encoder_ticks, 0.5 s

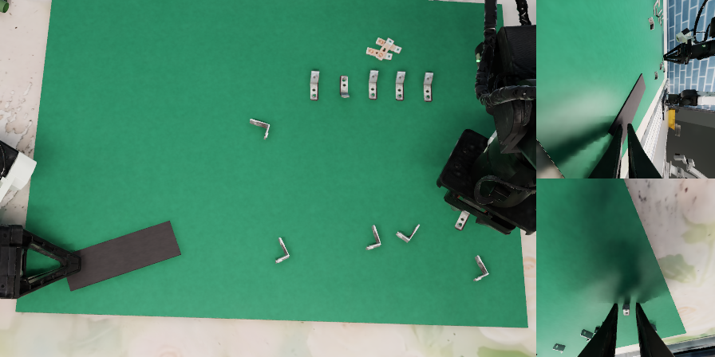R joints 4 92 51 -49 0 36, 250 -288 22, -1 0 -100, -52 -85 1, 23. L joints -9 88 19 3 55 -15, 197 132 19, 8 -85 -52, -18 -52 83, 6. Camera 1 -3 854, 32 -8 -94, -4 -100 7
2098,3095,2623,1492,2051,2452,23,1946,3052,2266,2084,2679,1881,6

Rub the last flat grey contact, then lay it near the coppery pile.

2098,3095,2630,1484,2051,2447,0,1943,3052,2263,2071,2672,1880,7
